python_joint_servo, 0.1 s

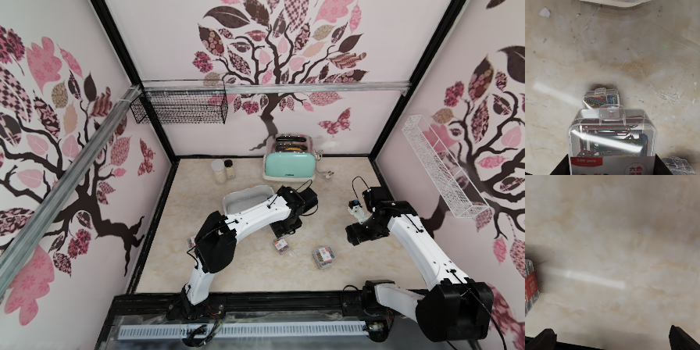R joints 1 67 53 -69 0 -13, 201 -298 129, 13 0 -99, 25 -97 3, 85. L joints -55 116 102 -74 -7 -82, 237 -13 121, 13 5 -99, 44 -90 1, 49. Camera -128 62 886, 65 0 -76, -2 -100 -1
right.servo_j([0.023, 1.165, 0.930, -1.203, -0.001, -0.228])
right.gripper.move(0.085)
left.servo_j([-0.962, 2.025, 1.787, -1.298, -0.120, -1.432])
left.gripper.move(0.049)

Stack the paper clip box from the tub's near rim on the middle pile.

right.servo_j([0.020, 1.170, 0.946, -1.222, -0.026, -0.233])
left.servo_j([-1.085, 2.073, 1.734, -1.231, -0.155, -1.663])
left.gripper.move(0.037)
